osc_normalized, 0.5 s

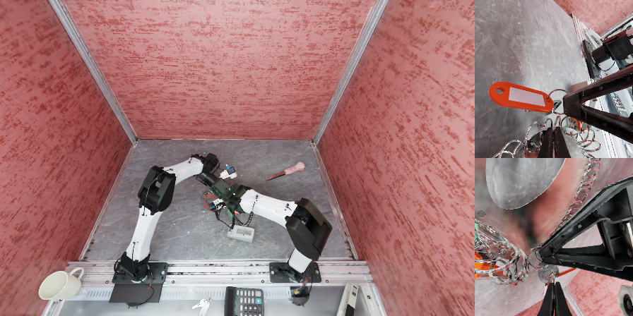R 298 -70 110, 61 -7 -79, 74 40 54, 1. L 306 -42 80, -46 -77 -45, -75 7 65, 2. Camera -125 -58 894, 63 -2 -78, -1 -100 2

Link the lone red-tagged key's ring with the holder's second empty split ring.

[-0.004, 0.013, -0.008, 0.001, -0.004, -0.003, 1.00, 0.003, 0.001, 0.000, -0.003, -0.001, 0.004, 1.00]
